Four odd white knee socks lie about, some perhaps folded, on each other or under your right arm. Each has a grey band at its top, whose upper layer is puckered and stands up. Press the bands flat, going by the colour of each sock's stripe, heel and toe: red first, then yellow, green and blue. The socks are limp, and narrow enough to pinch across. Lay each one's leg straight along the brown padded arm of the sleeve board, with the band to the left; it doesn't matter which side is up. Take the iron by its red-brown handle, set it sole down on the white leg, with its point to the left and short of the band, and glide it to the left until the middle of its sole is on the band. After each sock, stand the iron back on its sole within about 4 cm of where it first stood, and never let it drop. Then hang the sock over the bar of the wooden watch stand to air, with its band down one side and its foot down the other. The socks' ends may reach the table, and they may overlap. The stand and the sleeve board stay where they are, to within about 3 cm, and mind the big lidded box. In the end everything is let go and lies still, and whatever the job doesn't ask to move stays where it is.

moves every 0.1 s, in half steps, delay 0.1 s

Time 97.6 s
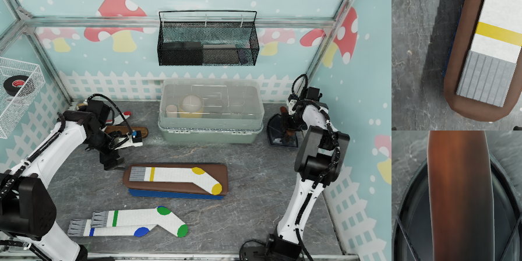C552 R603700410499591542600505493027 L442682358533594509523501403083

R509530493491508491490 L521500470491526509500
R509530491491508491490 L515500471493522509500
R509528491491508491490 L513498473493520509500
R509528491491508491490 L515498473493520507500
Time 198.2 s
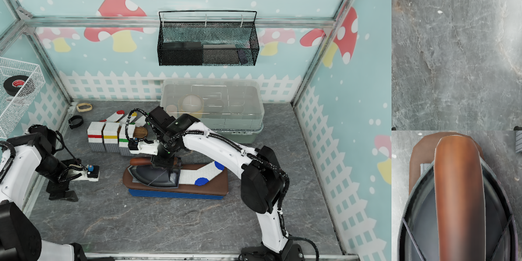C552 R468680353459591506506496600028 L407686332517598499509498400084

R482594458471502467490
R490596457471502467490
R492596457471500467490
R496578459476498475490
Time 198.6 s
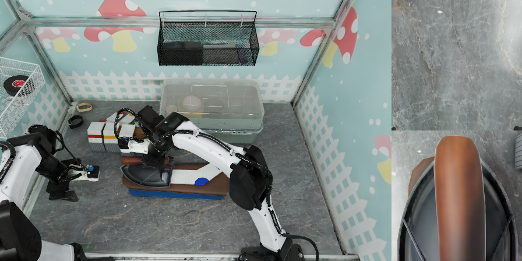C552 R461680354459591506507497600028 L407686332517598499509498400084

R498562462480498484490
R496540465483498492490
R489520471488496503490
R495496471489496507490
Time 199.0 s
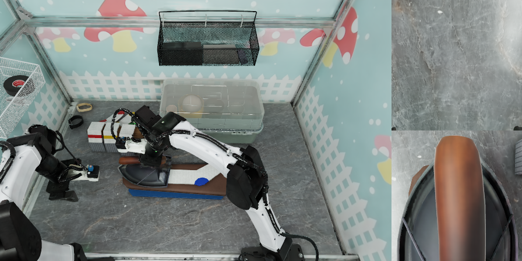C552 R460680354459591506507497600028 L407686332517598499509498400084

R501474474491496511490
R513456473489496509490
R525438472489496509490
R523440470489496507490
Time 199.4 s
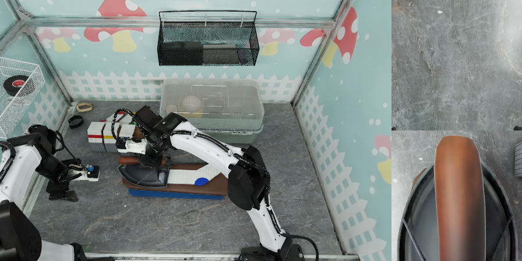C552 R459680353457590506507497600028 L407686332517598499509498400084

R523446472489496505490
R519458474490496503490
R515468471490496501490
R511472471490494501490
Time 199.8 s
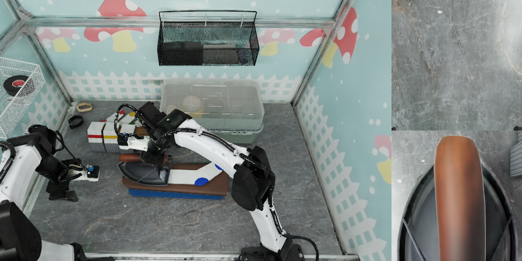C552 R461676353455589506507497600028 L407686332517598499509498400084

R509472471490494501490
R507470473492496503490
R504472478494496503490
R504480484
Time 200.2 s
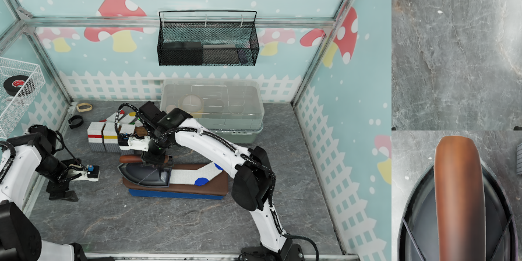C552 R462673351455589502506500600028 L407686332517598499509498400084

R501492492
R500504496
R500512498
R500514500
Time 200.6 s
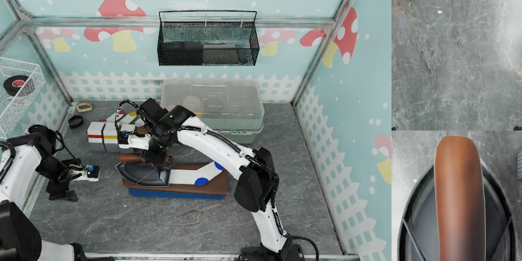C552 R462670350453588502505501600028 L407686332517598499509498400084

R528516499
R554516500498502496490
R581516496
R597514498498504496490
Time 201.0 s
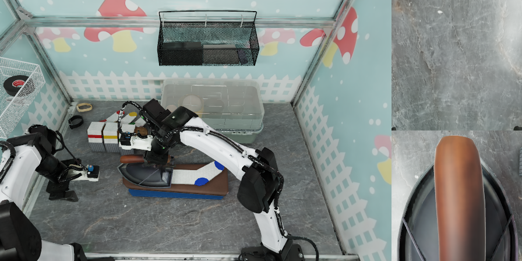C552 R466671349453589501504501600028 L407686332517598499509498400084

R599514500
R592516502
R585522499500500500490
R579528496
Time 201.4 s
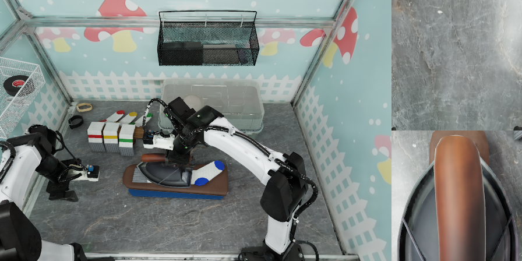C552 R485668349455589504508500600028 L407686332517598499509498400084

R579534494
R579536492494496497490
R581538490492498497490
R584538489490498495490
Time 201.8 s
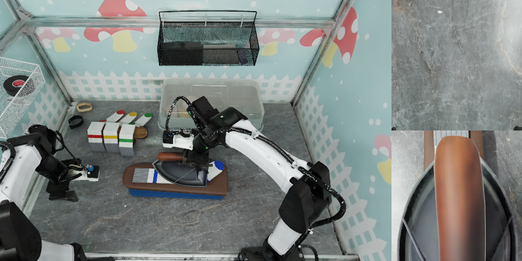C552 R498667350454588507510497599028 L407686332517598499509498400084

R586542487488502495490
R588544485486504495490
R588548483485510494490
R588550483480514496490
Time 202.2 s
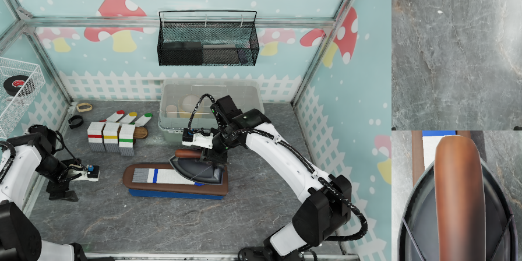C552 R513666351454588513516493599028 L407686332517598499509498400084

R586550487478520496490
R583550491478524498490
R581552492478528498490
R581552494478530500490
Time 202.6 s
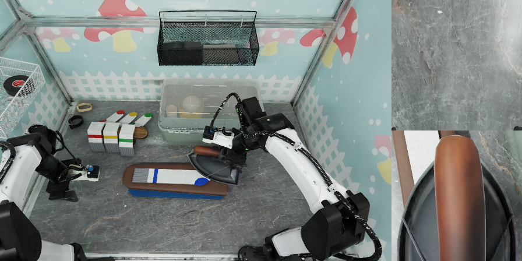C552 R528666352457588521531492595028 L407686332517598499509498400084

R581552496478532502490
R581552498476534501490
R579554498476534503490
R579554498476536503490
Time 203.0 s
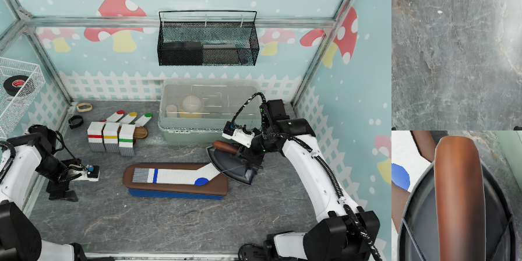C552 R541666354461587529547492588028 L407686332517598499509498400084

R579556498477536506490
R578554500477536508490
R576554502477538508490
R576554504477538510490
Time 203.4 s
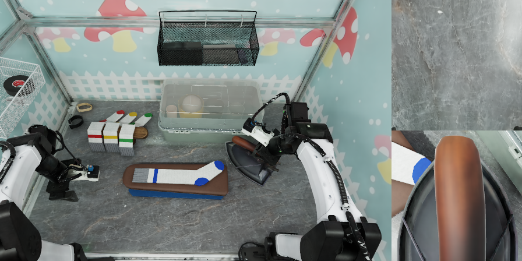C552 R556666356468587536564492577028 L407686332517598499509498400084

R576554506479538510490
R578554508479538512490
R579554510481538512490
R581554515481540512490
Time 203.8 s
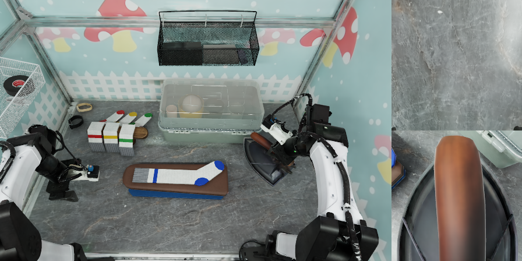C552 R570666357475587542578493562028 L407686332517598499509498400084

R580556525483540512490
R583558533483540512490
R583560549483542512490
R588558562485544510490
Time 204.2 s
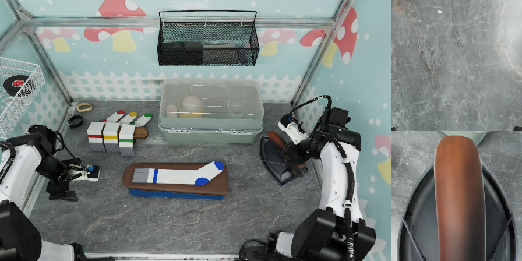C552 R583668357482588545590497543028 L407686332517598499509498400084

R582552577487544509490
R581548589491544505490
R572550598492542503490
R566554603492542503490
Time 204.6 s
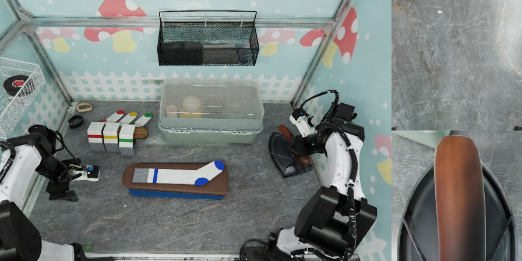C552 R591670366487588546596500528028 L407686332517598499509498400084

R557560605490540503490 L525498509500502498500
R547562608490538501490 L550494517
R539562609490534501490 L572492526500504496500
R535560610490534499490 L581488533503502494500
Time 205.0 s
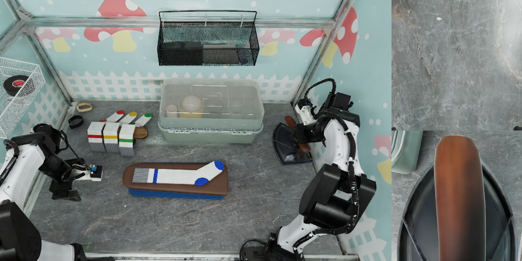C552 R597673379492589546599502513028 L411687332518598498507497400084

R537560610492534497490 L580484539505500494500
R541560609492536495490 L580480543507498495500
R543566605495534493490 L582480543507498493500
R544574601493532493490 L582480541505498492500
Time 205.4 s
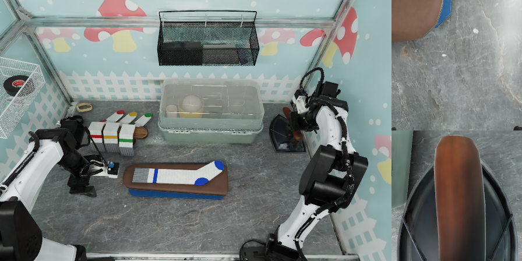C552 R598676393495589545600504503028 L423686336518598496502496400084

R542588593493526491490 L584480541505498492500
R539598589493522491490 L586480541505498492500
R536608574493518491490 L586480541505498492500
R533612566495516489490 L586480541505498490500
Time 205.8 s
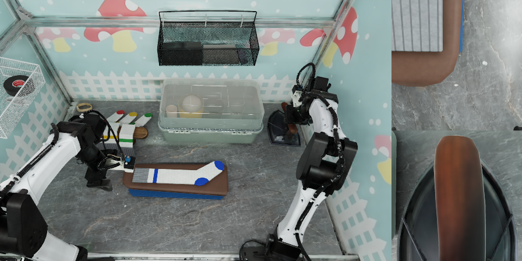C552 R600685407497590544600505496028 L437685341520598495498496400084

R531600546495514489490 L586480539505498490500
R531588533497514488490 L588480539505500490500
R528576521495512487490 L585480537505500490500
R527578513493512489490 L581480535505500490500
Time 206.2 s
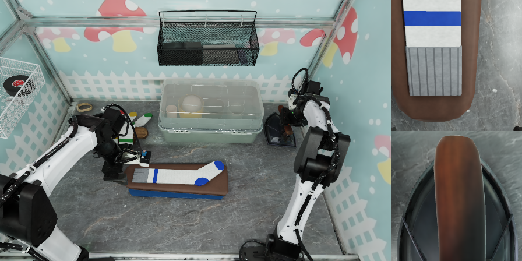C552 R600693411497590543600506494028 L448684346522598495496496400084

R524588505487512491490 L560484526503498492500
R521602494481512492490 L542486519503498494500
R519602492479512492490 L525486513503498494500
R519594490481510492490 L517486508503498494500
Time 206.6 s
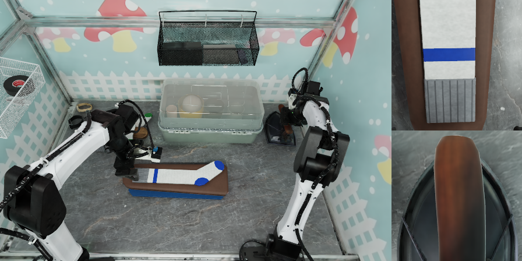C552 R601695412498590543600505494028 L455683349523597495495496400084

R519582492483510490514 L515486508505498494500
R519572492485510490513 L515488506
R519570492485510490532 L515488506
R520610460467514492521 L515488506
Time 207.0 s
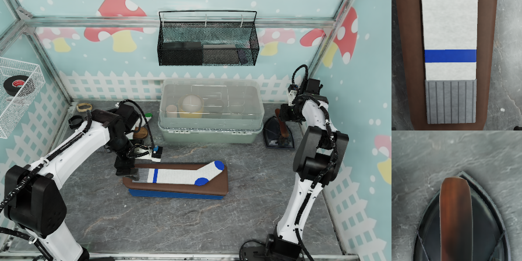C552 R601687419499584554600504496045 L456683349523597495496496400084

R512666429446516500513 L513488507
R508680420439514502500 L509490507
R506668426443512504500 L506492505
R503638438453508503500 L502496502
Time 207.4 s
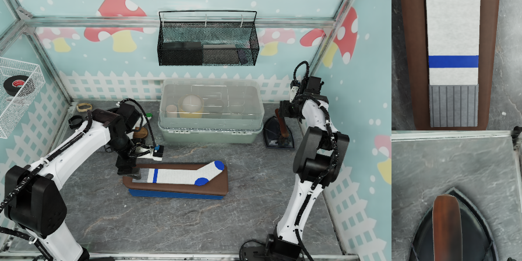C552 R603690418504584554600500492062 L457682350525597497496497400084

R499568452466504502500 L500496500
R498498466478502502500
R498440482490500501500
R501414494
